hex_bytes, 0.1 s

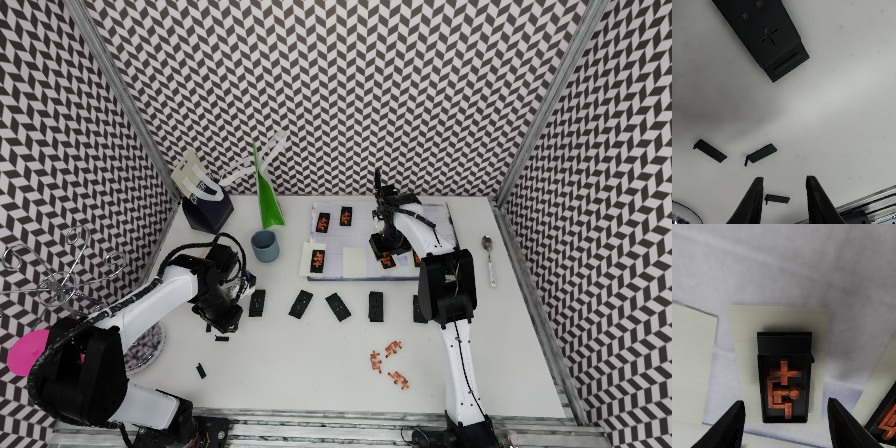R 138 836 573, -2 99 11, 95 -1 30, 56. L -284 810 347, 4 100 -4, 84 -5 -54, 32. Camera 881, -1 77 64, 100 2 0

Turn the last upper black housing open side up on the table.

7E17E47758027F682E6398618197D17398427A3A84
